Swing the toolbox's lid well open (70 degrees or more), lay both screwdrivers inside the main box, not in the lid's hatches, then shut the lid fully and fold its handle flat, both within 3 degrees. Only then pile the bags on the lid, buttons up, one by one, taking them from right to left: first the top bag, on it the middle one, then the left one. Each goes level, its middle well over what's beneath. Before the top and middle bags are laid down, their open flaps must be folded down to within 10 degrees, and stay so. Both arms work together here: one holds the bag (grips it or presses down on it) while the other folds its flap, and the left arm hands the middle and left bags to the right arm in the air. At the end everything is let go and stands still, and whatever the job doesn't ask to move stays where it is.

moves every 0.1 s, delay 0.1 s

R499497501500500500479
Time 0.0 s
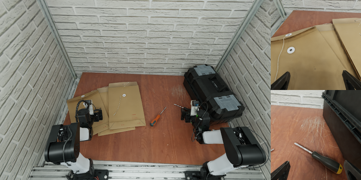C551 R591704382499539592600494504094 L431707381497546589600499504094

R499494502499500500479
R498490503499499500476
R499484505499499501486
R498474507499499501493
R498469508498499501500
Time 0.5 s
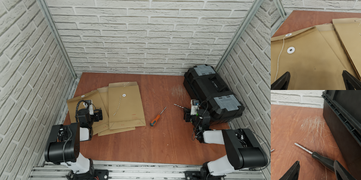C551 R591702383499540591600494504060 L431707381497546589600499504094

R501466507496499501500
R503467505493498501500
R508470503491498501500
R510472501489498501500
R513473499488498501500
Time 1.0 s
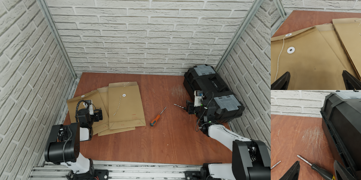C551 R592686387498541591600496505060 L431707381497546589600499504094

R515472498487498501500
R519470497487498501500
R521469495487497500500
R525469494487497501500
R527471493486496501500
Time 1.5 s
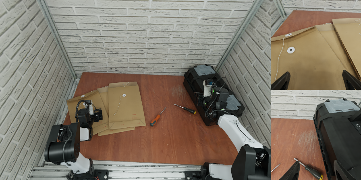C551 R601670390498549587600498503060 L431707381497546589600499504094

R530475493485496501500
R531480492485496502500
R529485490485496502500
R527487489486496503500
R513495490489495503500
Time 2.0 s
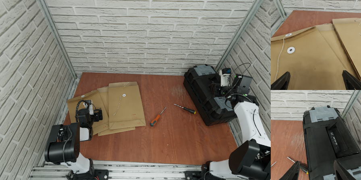C551 R618655391499558581600499502060 L431707381497546589600499504094

R501503491492495502500
R492509491494495502500
R493506494496496501500
R495504497497497501500
R496502498498497501500
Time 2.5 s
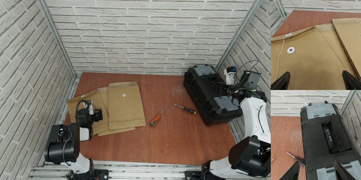C551 R621655389497564577600501503060 L431707381497546589600499504094

R497501499
R498499500
R499497501
R500497501
R501497501
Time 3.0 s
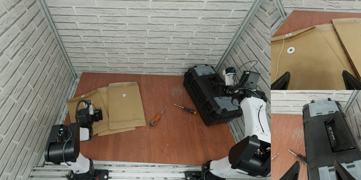C551 R620656388494565576600502506060 L431707381497546589600499504094

hold
hold
hold
hold
R497503500499499498480
R494505500498497497480
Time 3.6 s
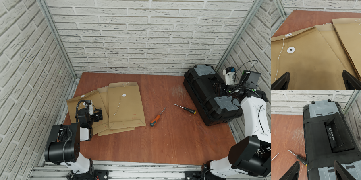C551 R620655389494565576600502506056 L431707381497546589600499504094

R488511499496494494490
R482517499494491491500
R477524498492487487500
R475532496489485485500
R475539494487483483500
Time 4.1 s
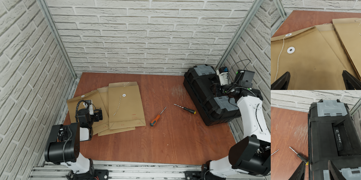C551 R613657390491567573598494518041 L431707381497546589600499504094

R476543493486483482500
R478544492486483481500
R479543492486483481500
R482543492487482481500
R484544491487482481500
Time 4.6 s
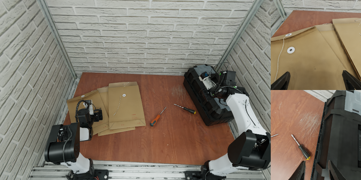C551 R602669390489578561588479542041 L431707381497546589600499504094

R486546490486482481500
R486546490486482480500
R488546491486482480500
R491545490487483481500
R497535490490488485500
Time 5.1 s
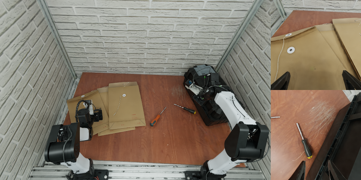C551 R594683390493588548569469566041 L431707381497546589600499504094

R499531491491489487500
R500528493492490488500
R499528493492490488500
R498527493493491489500
R500520493495494492500
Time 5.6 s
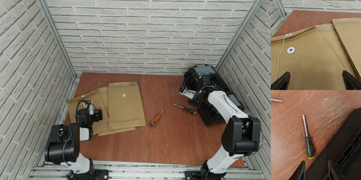C551 R591692389499592539554468578041 L431707381497546589600499504094

R501517494495495493500
R502516495496496494500
R501518494495496494500
R500518494495496494500
R500519494495496494500
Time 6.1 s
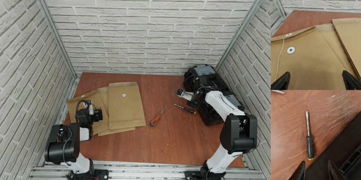C551 R591696389502593536547467582041 L431707381497546589600499504094

R500518493495496494500
R501515493496497495500
R501513493496498496500
R501511493497499497500
R501511493497500497500
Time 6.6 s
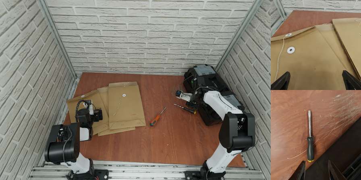C551 R591698389503594535543467584041 L431707381497546589600499504094

R501510493497500497500
R501510492497500497500
R501509493497500498500
R501506496
R501502498
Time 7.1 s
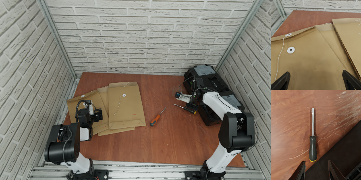C551 R591700387505594533542468585041 L431707381497546589600499504094

hold
hold
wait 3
R499501502495502498500
R498504504490503496500
R498505507485505494500
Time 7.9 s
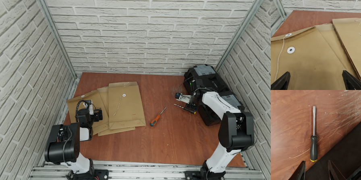C551 R591701387507595530541470586041 L431707381497546589600499504094

R499504506482507493500
R502508501483508493500
R504513495484508494500
R506519490488506495500
R507521491492505497500
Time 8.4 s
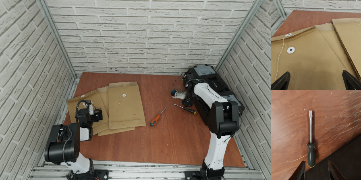C551 R589706393514598514544481588041 L431707381497546589600499504094

R506519494496504498500
R506518496498503499500
R505518499498503499500
R505513501
R505511501
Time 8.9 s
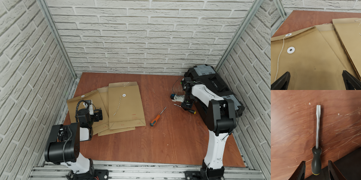C551 R590713391517598508545485588041 L431707381497546589600499504094

R506510500
R506511499
R506512499
R505512500
R505511500
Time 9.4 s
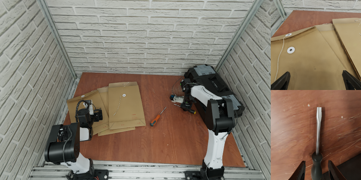C551 R590717391517598509545485588041 L431707381497546589600499504094

R505507499
R505505498
R505503498499502500494
R505503498499502500494
R505503498
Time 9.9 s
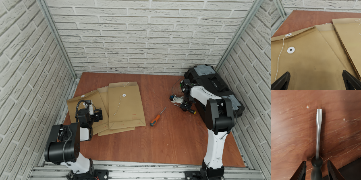C551 R590718392517598509545484588037 L431707381497546589600499504094

R505502498
R504502498
R503501498
R501501498499501500465
R500501498499500500465
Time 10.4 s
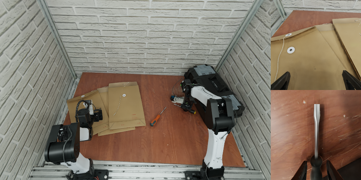C551 R591719392517598509546485588027 L431707381497546589600499504094

R500501498499500500483
R500500499500500500483
R500501498499500500483
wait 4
R497497492499504501490
R494493485499509502490
R489488474498515503490
R485483465497519504490
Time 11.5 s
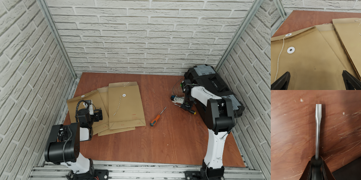C551 R592719390517598508551484585018 L431707381497546589600499504094

R480480459497522506490
R477476460499523506490
R476476462501524506490
R476476466502525506490
R476481466502525506490
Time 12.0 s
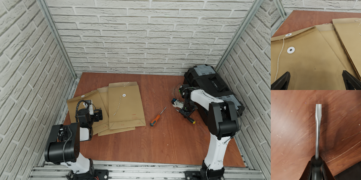C551 R587717374515599496572492569018 L431707381497546589600499504094

R475486466502525506490
R481488477502518505490
R481490481503517505490
R483492485503516505490
R483493485504514504490
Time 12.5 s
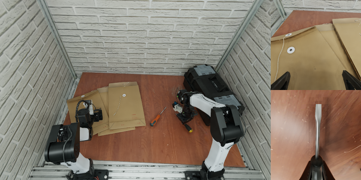C551 R582716361510599489588497548018 L431707381497546589600499504094

R483493490505513504490
R484492495506511504490
R486493498506510504490
R487492501506507504490
R488492502506506504490
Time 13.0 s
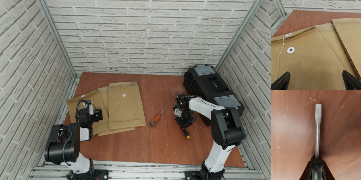C551 R579718353507598484594498534018 L431707381497546589600499504094

R488492502506505504490
R488494500506505504490
R487495499505505504490
R487496499504504504490
R489496500504502504490
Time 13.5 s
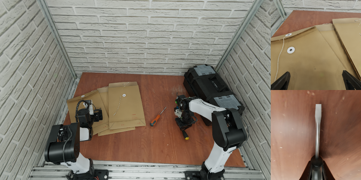C551 R578719352506599486596498526018 L431707381497546589600499504094

R490496501504501504490
R490496501503500504490
R490495501503499504490
R490495502503499504490
R490495502503498504490
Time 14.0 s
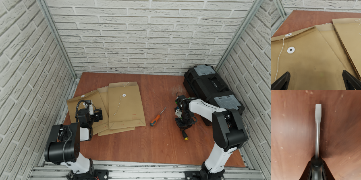C551 R577719351505599486597498524018 L431707381497546589600499504094

R491496502503499503490
R494496503503499502490
R498496504
R501496505
R502496504
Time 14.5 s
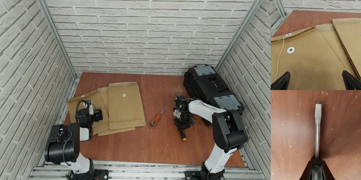C551 R575718351502599487597502525018 L431707381497546589600499504094

R502498503
R502498502
R502499502
R501499502
R501499502
R501499502
R501499502
R501499502
R500499502
R500499502
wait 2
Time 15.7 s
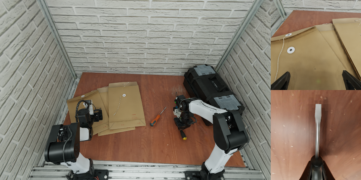C551 R575718352502599489597501525018 L431707381497546589600499504094

hold
hold
R500500499499500500514
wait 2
R501501498499500500491
R501501497499500500491
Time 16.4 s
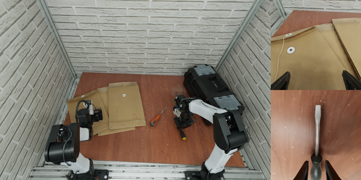C551 R574717352502599490597501525029 L431707381497546589600499504094

R501501497499500500495
R500501497
R500501497
R500501497
R500501498499500500520
R500501498499500500520
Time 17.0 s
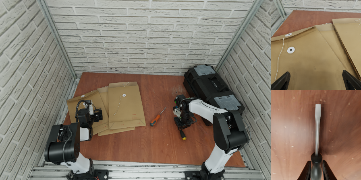C551 R575717352502599489597501525027 L431707381497546589600499504094

R500488499499500500511
R500474501
R507460511505501501508
R514452520512502503508
R525449526518503504505
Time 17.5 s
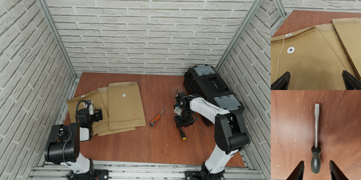C551 R575711353501600491597501524048 L431707381497546589600499504094

R532450530521503504500
R533450534523503503500
R533450536524502503500
R532449538526501504500
R531447540528501504500
